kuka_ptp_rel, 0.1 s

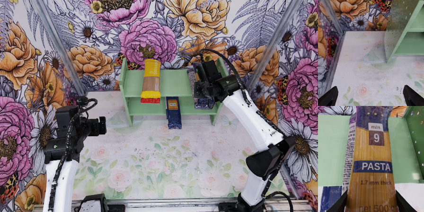R joints 27 105 118 -64 23 20, 435 -154 323, 70 -7 -71, -4 -100 5, 57. L joints 8 54 65 -46 6 4, 288 325 306, 82 1 -57, 0 -100 -1, 94. Camera -138 57 894, 64 -1 -77, -2 -100 0

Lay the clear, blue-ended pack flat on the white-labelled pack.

R: PTP_REL {A1 0.04, A2 0.02, A3 0.02, A4 -0.03, A5 0.13, A6 -0.02}
R: GRIP(15.8)
L: GRIP(93.9)
